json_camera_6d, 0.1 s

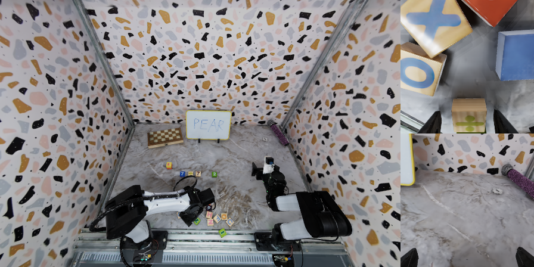R 351 173 897, 3 -56 83, 100 -3 -6, 94. L -40 413 786, -1 67 74, 69 -54 49, 49. Camera 883, 2 -66 -75
{"right": {"position": [0.351, 0.173, 0.897], "rotation": [-0.060, -0.827, -0.559, 0.998, -0.033, -0.057], "gripper": 0.094}, "left": {"position": [-0.040, 0.413, 0.786], "rotation": [-0.727, -0.518, 0.450, 0.686, -0.535, 0.493], "gripper": 0.049}}

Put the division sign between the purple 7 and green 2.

{"right": {"position": [0.351, 0.173, 0.897], "rotation": [-0.059, -0.827, -0.560, 0.998, -0.033, -0.057], "gripper": 0.094}, "left": {"position": [-0.040, 0.413, 0.786], "rotation": [-0.728, -0.518, 0.448, 0.685, -0.536, 0.493], "gripper": 0.046}}
